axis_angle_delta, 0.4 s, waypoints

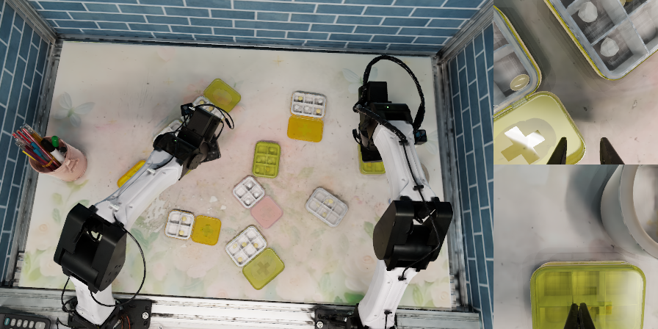R 442 -356 41, -2 -34 -94, -100 -6 4, 1. L 430 99 30, 32 -6 -94, 25 -96 15, 26. Camera 174 -27 948, 23 1 -97, 5 -100 0

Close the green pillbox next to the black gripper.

right position: 0.7 -0.4 -1.0; rotation: 0.07 -0.93 0.35 1.6
left position: 0.0 0.0 0.0; rotation: -0.84 0.44 -0.32 0.1; gripper: 2.7
